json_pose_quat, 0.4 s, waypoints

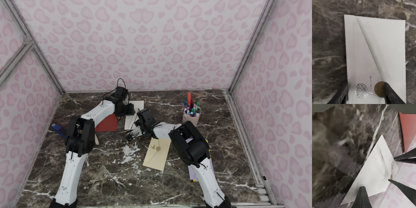R 466 32 14, 56 39 -73, 54 50 68, 0. L 556 99 21, 40 -23 -89, -3 -97 24, 55. Camera -106 -57 917, 63 -1 -78, -2 -100 0
{"right": {"position": [0.466, 0.032, 0.014], "rotation": [0.185, 0.388, 0.845, 0.317], "gripper": 0.000}, "left": {"position": [0.556, 0.099, 0.021], "rotation": [0.121, 0.972, 0.011, 0.203], "gripper": 0.055}}

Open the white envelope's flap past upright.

{"right": {"position": [0.463, 0.025, 0.002], "rotation": [0.181, 0.393, 0.846, 0.310]}, "left": {"position": [0.556, 0.105, 0.028], "rotation": [0.298, 0.935, 0.051, 0.187], "gripper": 0.053}}
